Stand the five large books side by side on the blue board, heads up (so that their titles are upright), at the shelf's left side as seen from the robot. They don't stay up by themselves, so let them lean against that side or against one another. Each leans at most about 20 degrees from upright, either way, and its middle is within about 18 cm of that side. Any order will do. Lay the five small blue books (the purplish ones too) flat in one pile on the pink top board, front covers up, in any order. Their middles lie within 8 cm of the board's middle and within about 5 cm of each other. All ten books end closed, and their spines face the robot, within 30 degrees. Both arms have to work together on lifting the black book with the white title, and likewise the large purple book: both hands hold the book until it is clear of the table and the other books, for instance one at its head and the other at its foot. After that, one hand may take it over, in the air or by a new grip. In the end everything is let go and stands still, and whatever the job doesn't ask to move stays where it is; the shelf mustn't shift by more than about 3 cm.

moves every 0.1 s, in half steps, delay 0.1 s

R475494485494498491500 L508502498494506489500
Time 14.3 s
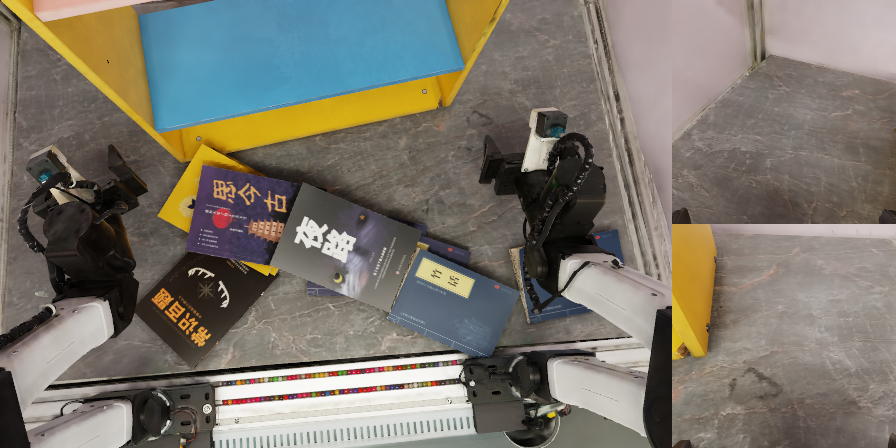C580 R576672316496544590600495506093 L402661302454527584588501548093

R450488471488496480500 L515504495487512476500
R452484471490496480500 L516498497490512478500
R453480468490496478492 L520490498492514471494
R459486465485500474492 L526498497488516468494
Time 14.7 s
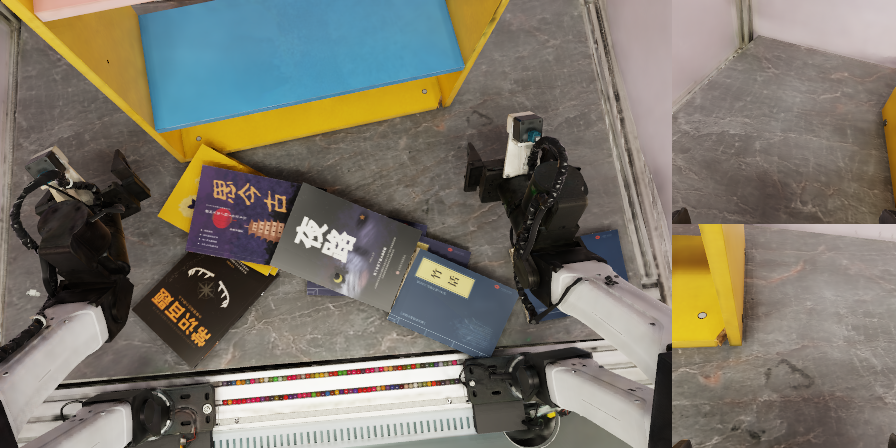C580 R568670312495547588599488512090 L405663301462536585590495543091

R462486471486500478495 L526500495488514470500
R454472472488500478493 L531496494488516468500
R455466470489500476493 L537498493487516466500
R460470471490500480500 L531498492488514470500
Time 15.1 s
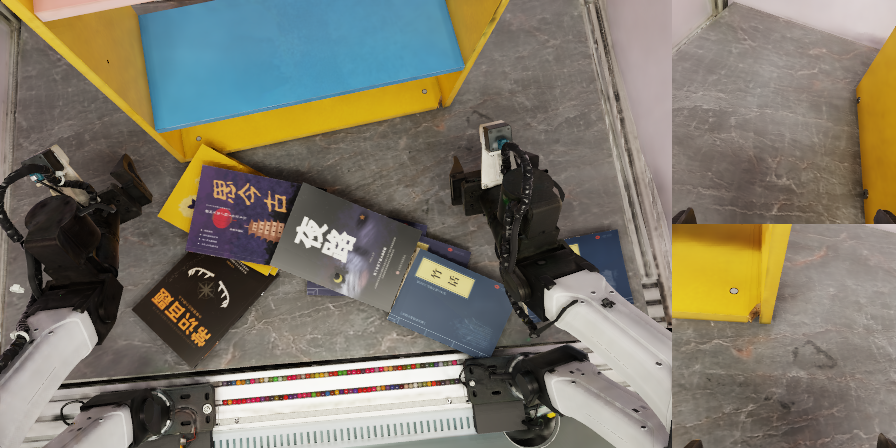C580 R558668306496555584596478519079 L409664299475548584592484537088

R461466465492500479495 L537496491490514467492
R464466460491502477495 L542496488487516466492
R467466466492502481500 L537490491490514469500
R468460463494502481494 L541486490490514467500
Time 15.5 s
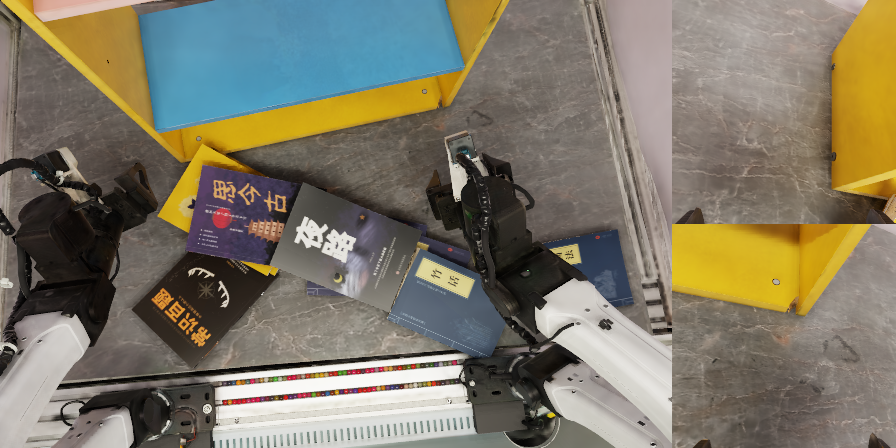C580 R548664300496559581591469527074 L415666297490558581591472531080

R469458457495504476494 L546488487489516463500
R474464462496502480500 L540488488492514469500
R474458458498502478495 L546486485490514467494
R477456456497502476495 L551486482489516463494
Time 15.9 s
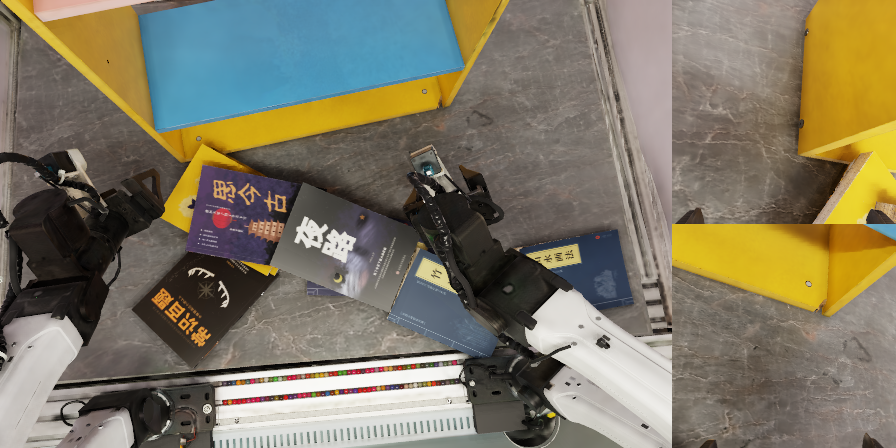C580 R541661294498561579587462531068 L421667295503563578588462528079

R483460465500504482500 L540480488492512471500
R480460461502502479500 L548480485490516467500
R481466457501502473500 L555480481487518464500
R468462449502498469492 L566478475486520458495
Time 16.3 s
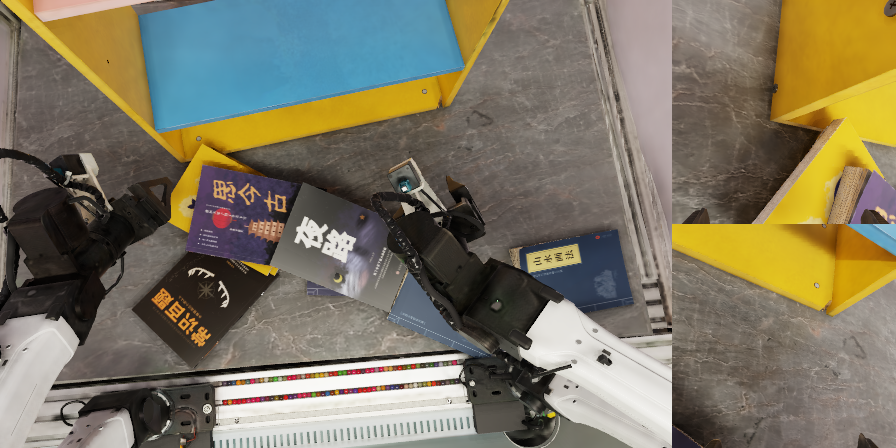C580 R534656286501562578581453536064 L429668292520567571583449525075

R463458448504496469492 L572480472483522454495
R472464450508498466491 L575480467481522453495
R474468450509498464495 L577476467481524453500
R472474452512498465500 L579476464479524453500
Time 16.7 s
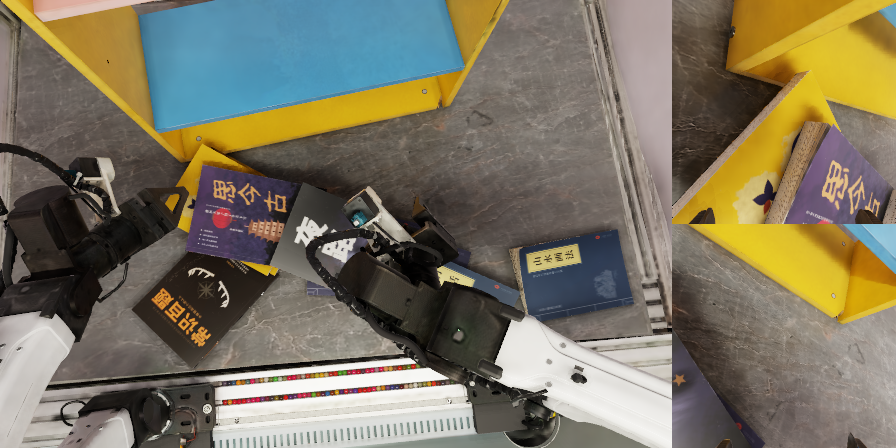C580 R523651277502562579570443543052 L438667288540567562573435524068

R471476455512498465500 L580478462476526452500
R467482457514498465500 L580478460474526452500
R463486458515496464500 L577478458474526450500
R463498458517496464500 L577476456474526450500
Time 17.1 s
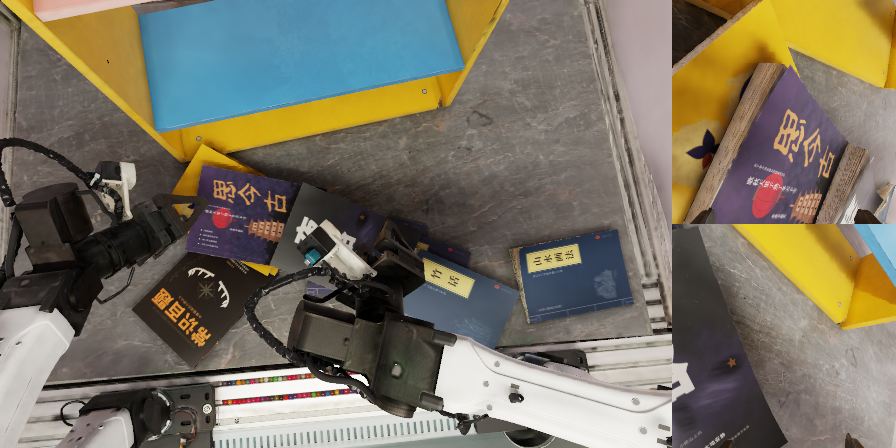C580 R515651270505560580559434546052 L447665283557564551562425524068

R461506459520496466500 L575474455474528450500
R481498475517498474500 L555476467481520463500
R481506477518498476500 L551472470481520465500
R479510476517498474500 L551470468481520463500
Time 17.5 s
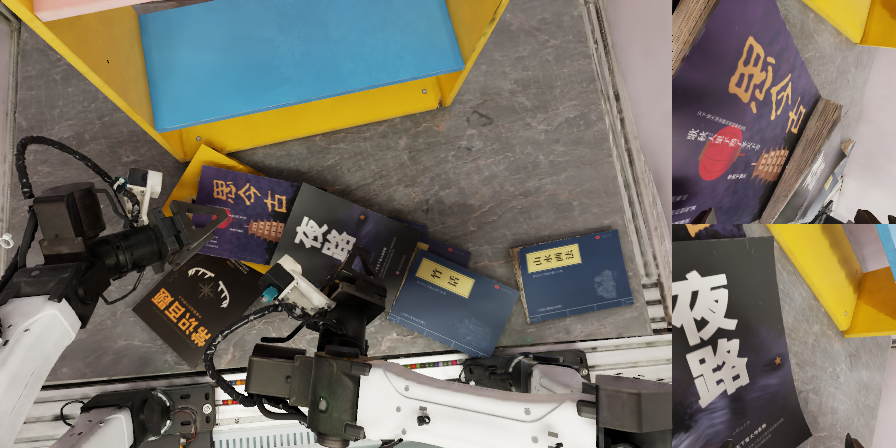C580 R506656263509556582547425546052 L456664278573556538549417527068

R475508478518498476500 L544474473481518467500
R477524476517496474500 L543476469479518465500
R484528479517498474500 L543474467479518465500
R489516486516498479500 L535474473484516470500
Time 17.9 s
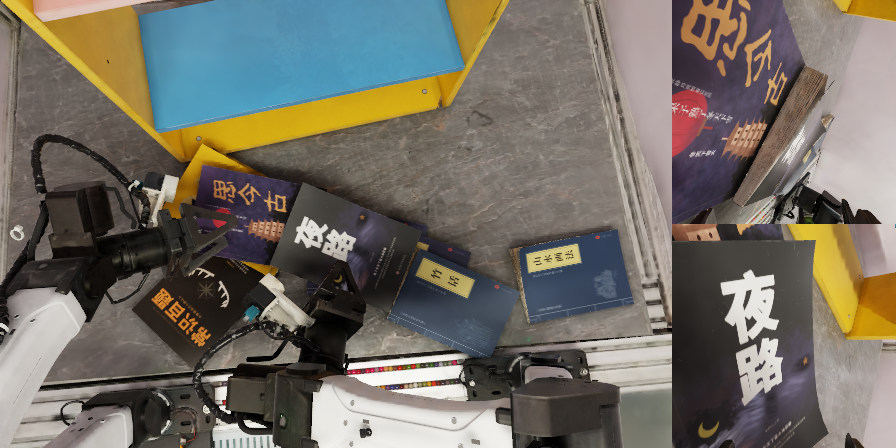C580 R501662258513553584539420545052 L461662275583548529540413530068

R491520485516498479500 L532474475484514472500
R496516489517498480500 L528476476485514474500
R492516489517498480500 L526478477483514475500
R497508493515496481500 L521480482486512478500
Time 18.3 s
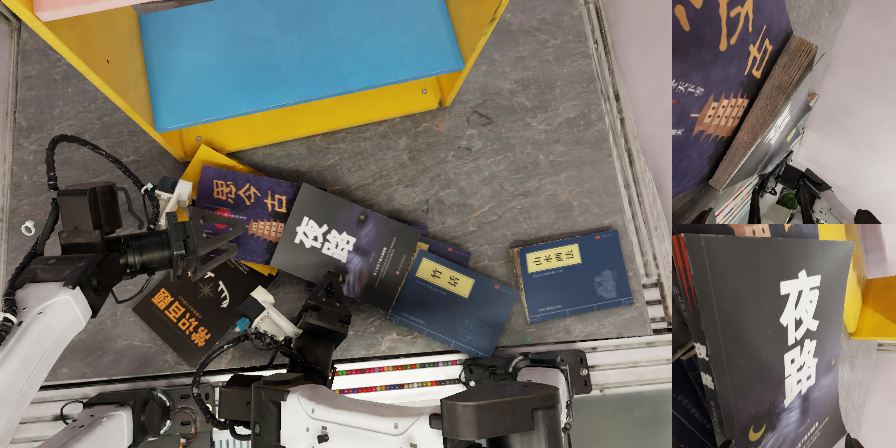C580 R497669255516550585533416543052 L465661272589541522533411533068

R503502495513496483500 L519478484488510482500
R504496497513496483500 L517478484491508483500
R504498497513496483500 L515480485491508483500
R504500497513496483500 L513482485489508484500
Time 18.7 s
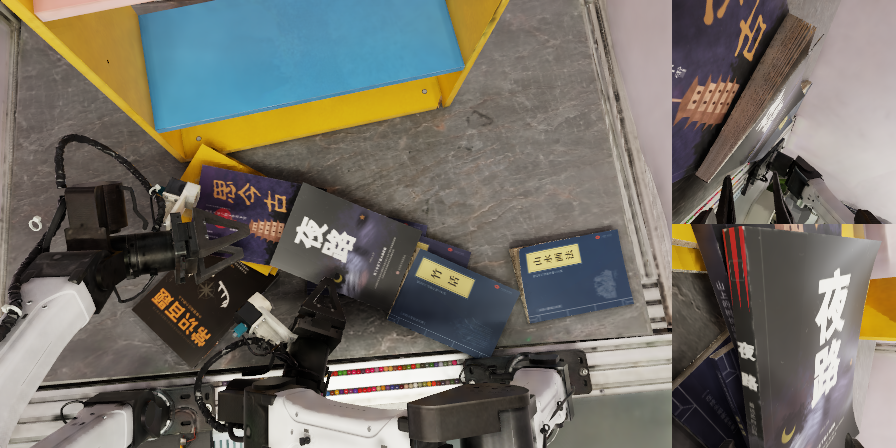C580 R496674253517548586531415542052 L467660271591537518529411535068

R506498497513496483500 L513484485489508486500
R504494499513496483500 L513484485489508486500
R502494500513496483500 L514484487491508485500
R504494499513496483500 L512484488491506485500
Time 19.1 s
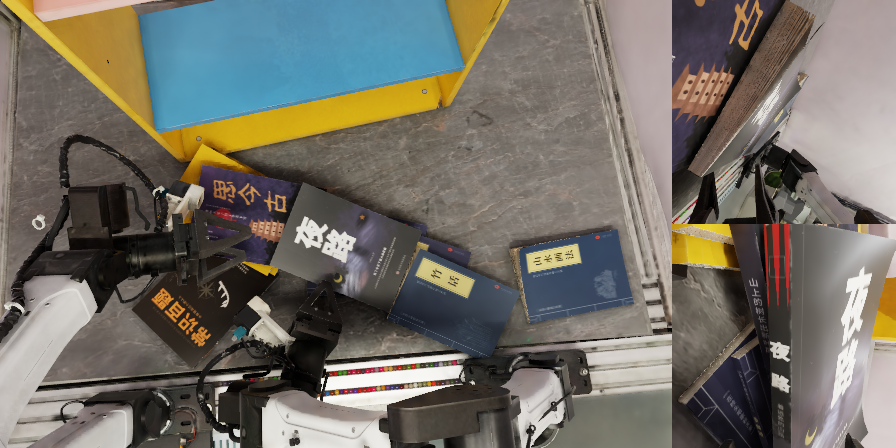C580 R495677252518547586529414541052 L468660270593534515527411536068

R506488501511496486500 L510484490491506487500
R509482502511496486500 L508484490494504489500
R509478502512496488500 L508486490494504491500
R509478502512496488500 L509488492494504491500
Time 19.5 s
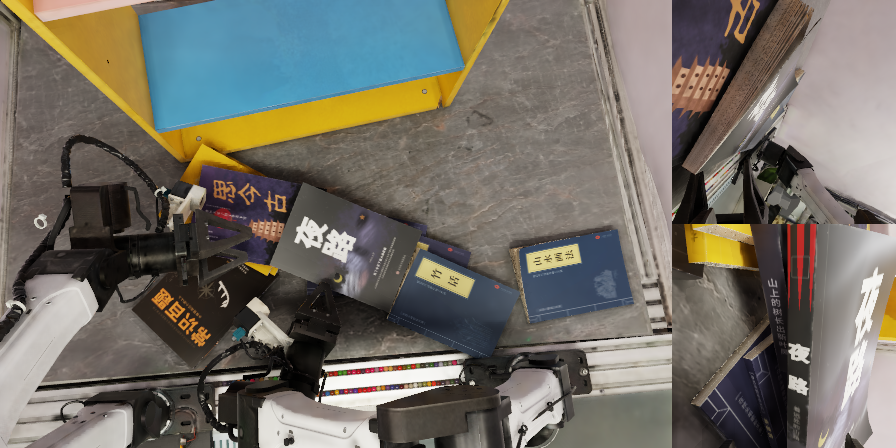C580 R495678252519547586528413541052 L468659269594532514525411537068

R507478503511496486500 L507490493495504493500
R507478505511496486500 L503492495497502494500
R509482504509496486500 L502496498
R511486504506498489500
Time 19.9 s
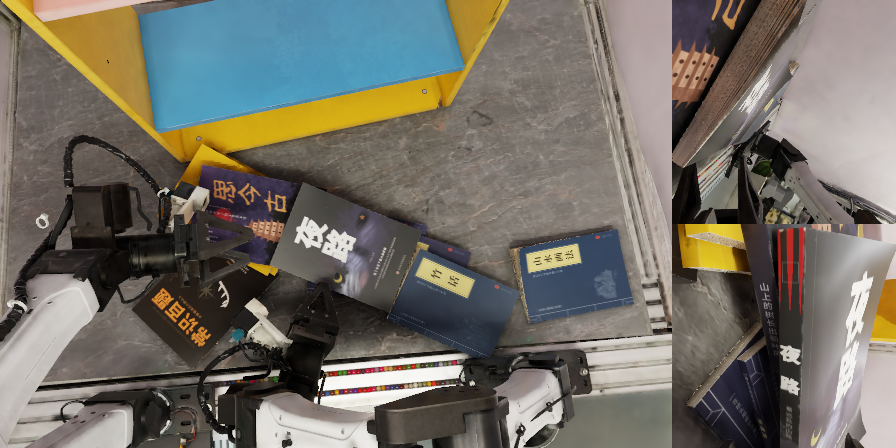C580 R495677252519544588526412539052 L469658268595530512523410538068

R509492502504498491500
R506496501501500494500
hold
hold
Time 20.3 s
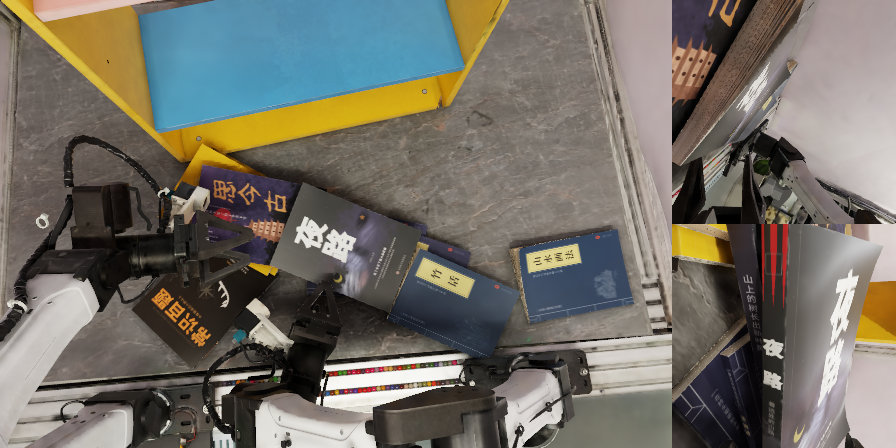C580 R496675253520541589522409537052 L469658268595529512522411539068

hold
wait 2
R503510506
R505516513
R516516540
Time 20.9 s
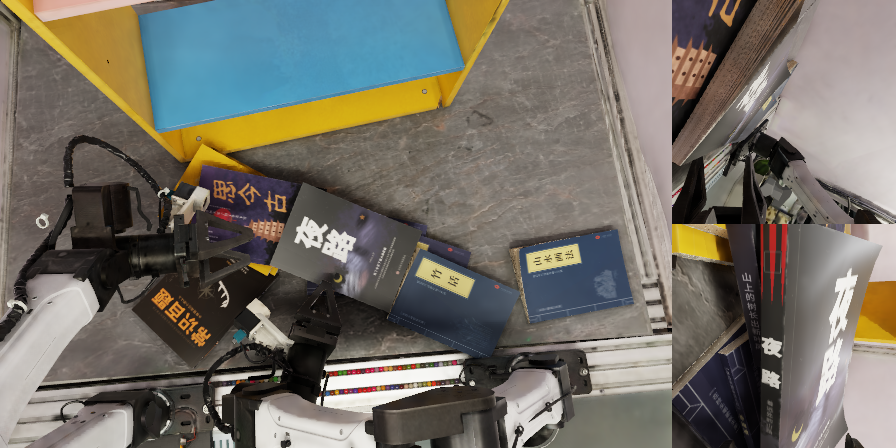C580 R496676253520541589522410537052 L469658268595529512522411539068

R527514564
R524506559
R503490538502498508500
R486468513502494512487
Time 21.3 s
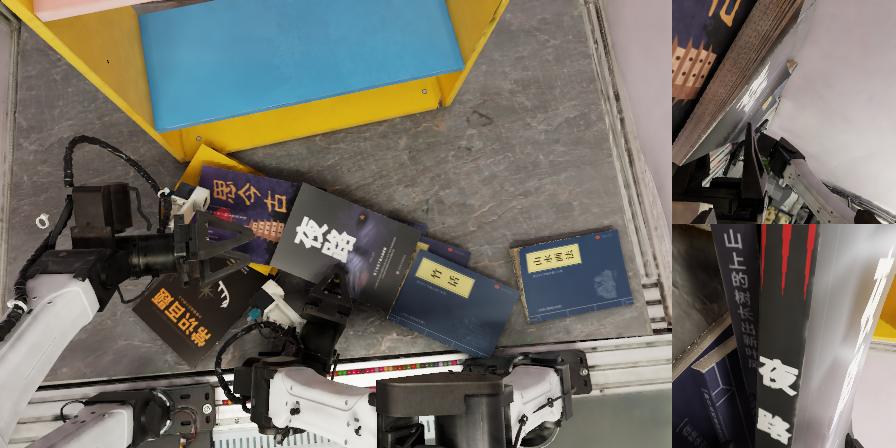C580 R501679261524541588519409538052 L469658268595529512522411539068

R488456500502494510487
R493452497500496508478
R497452496497496507484
R500452498495496505478
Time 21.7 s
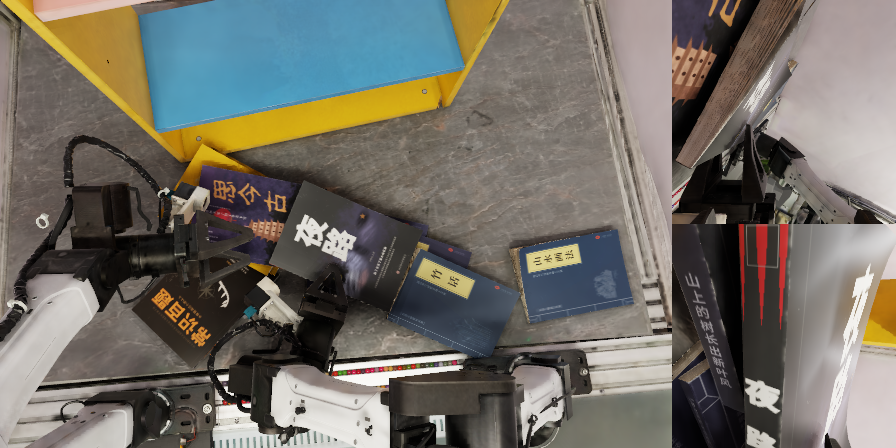C580 R499677260521542588521410538029 L469658268595529512522411539068

R502452500495498505486
R505450503493498505482 L515512505
R507454505491498504485 L531522510
R505470503489500504487 L545530514
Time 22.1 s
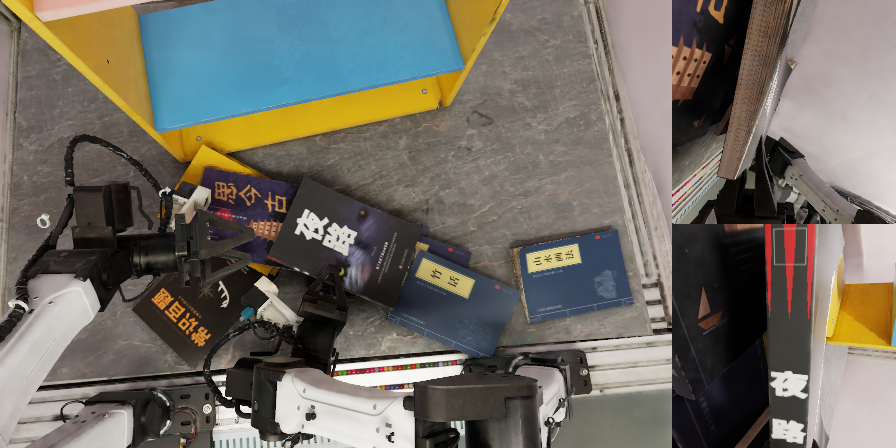C580 R500670261520541589521409537013 L471658268595529511522410538068

R502490498487500505489 L548532515
R499502496489500504490 L543522520502494502500
R499502496489500504490 L525510522505492503500
R501502496489502504490 L519508523505492503500
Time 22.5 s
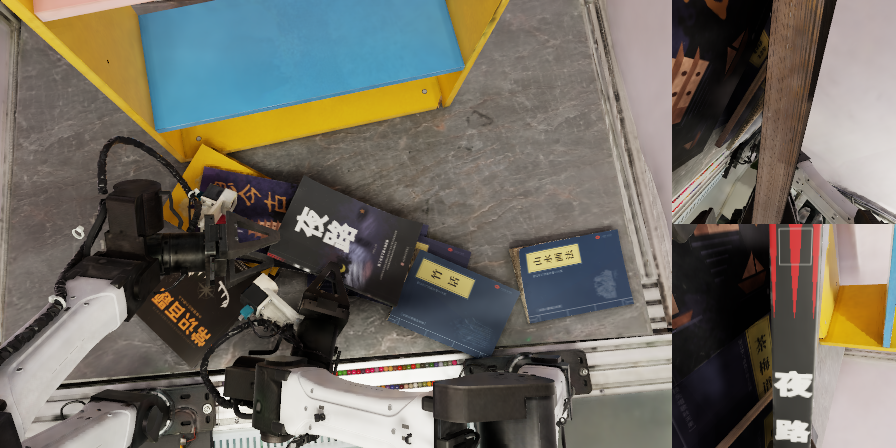C580 R500667262519541589521410537012 L479662269595529508523411540068

R501502496489502506490 L518512517505492503500
R501502496491502506490 L521516512502494502500
R501504496493502503490 L516516509
R501506496 L514514511504494501500
